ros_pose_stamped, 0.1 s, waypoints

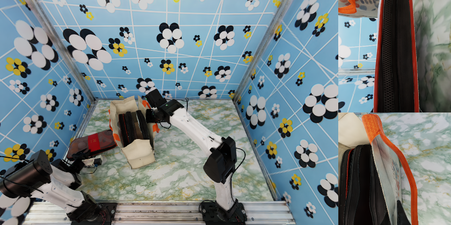R 395 42 217, 45 39 -81, 24 -92 -31, 6. L 293 405 49, 95 -21 -25, -27 -9 -96, 25. Camera -46 -52 798, 64 0 -77, 0 -100 0
right_pose: {position: {x: 0.3947, y: 0.0415, z: 0.2172}, orientation: {x: -0.947, y: -0.080, z: -0.253, w: 0.183}}
right_gripper: {position: 0.0056}
left_pose: {position: {x: 0.2934, y: 0.4049, z: 0.0490}, orientation: {x: -0.539, y: 0.577, z: -0.505, w: 0.349}}
left_gripper: {position: 0.0252}

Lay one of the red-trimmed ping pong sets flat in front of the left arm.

right_pose: {position: {x: 0.3968, y: 0.0472, z: 0.2268}, orientation: {x: -0.940, y: -0.082, z: -0.265, w: 0.199}}
right_gripper: {position: 0.0000}
left_pose: {position: {x: 0.2963, y: 0.4052, z: 0.0503}, orientation: {x: -0.555, y: 0.587, z: -0.489, w: 0.331}}
left_gripper: {position: 0.0399}
